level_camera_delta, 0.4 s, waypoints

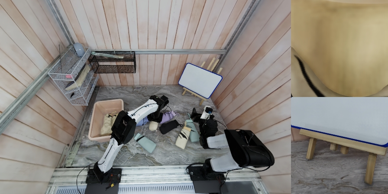R 404 671 422, 20 9 97, 98 2 -21, 85. L 69 745 374, 1 100 0, 97 -1 -25, 37. Camera 800, 0 77 63, 100 0 0

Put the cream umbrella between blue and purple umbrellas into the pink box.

R500500500 L367358480509480494463
